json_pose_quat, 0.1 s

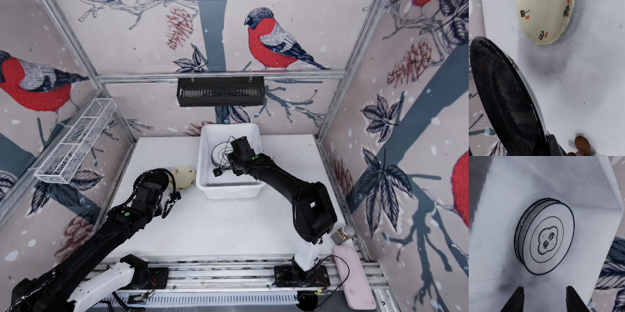R 429 -51 174, 62 33 -71, 63 35 70, 37. L 268 282 145, 70 24 -67, -64 -21 -74, 4. Camera -121 -63 877, 64 1 -77, -1 -100 -2
{"right": {"position": [0.429, -0.051, 0.174], "rotation": [0.196, 0.472, 0.796, 0.323], "gripper": 0.037}, "left": {"position": [0.268, 0.282, 0.145], "rotation": [0.331, -0.743, 0.534, -0.231], "gripper": 0.004}}

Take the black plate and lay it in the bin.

{"right": {"position": [0.383, -0.044, 0.196], "rotation": [0.160, 0.407, 0.836, 0.331], "gripper": 0.038}, "left": {"position": [0.260, 0.253, 0.185], "rotation": [0.305, -0.661, 0.623, -0.287], "gripper": 0.000}}
